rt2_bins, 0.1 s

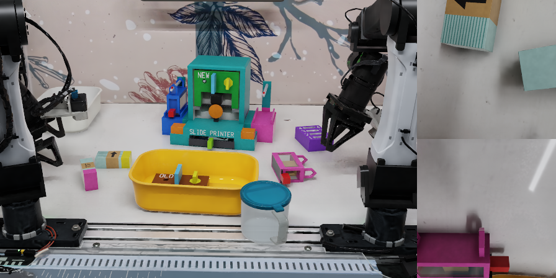R 227 -254 88, -6 41 -91, -99 -11 1, 31. L 238 319 68, 35 -37 -86, -93 -20 -29, 94. Camera -704 -27 467, 93 2 -37, 3 -100 0

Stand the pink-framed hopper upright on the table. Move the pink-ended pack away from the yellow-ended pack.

0 128 128 128 128 128 128 175 125 128 131 115 134 137 0
